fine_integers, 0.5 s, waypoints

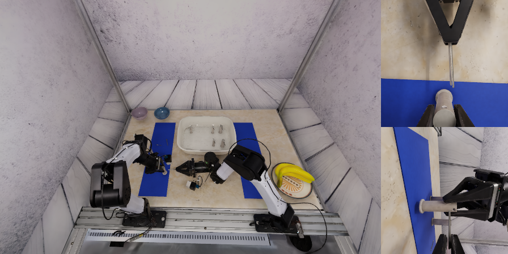R 228 160 68, -9 99 -4, 2 5 100, 3. L 231 248 67, 6 -49 -87, -100 -6 -4, 19. Camera -157 50 862, 65 6 -76, 4 -100 -4
22835,15963,6752,806,-22135,-21156,285,23075,24813,6747,19963,-19027,5628,1927

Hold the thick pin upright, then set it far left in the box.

22920,16455,6756,739,-22143,-21208,0,22546,24647,5324,20239,-18924,4940,644
